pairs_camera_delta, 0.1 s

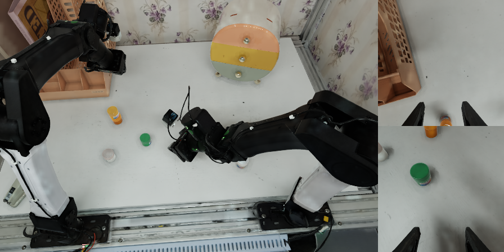R -38 48 757, -59 4 81, 55 -71 43, 54. L -238 -188 792, 9 9 99, 98 16 -10, 45. Camera 718, -1 -53 -85

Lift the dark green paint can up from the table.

R: position x=+30 y=+3 z=-34 rotation rx=-7.6 ry=+9.7 rz=-6.5 grip=+5 | L: position x=+0 y=+0 z=+0 grip=-1
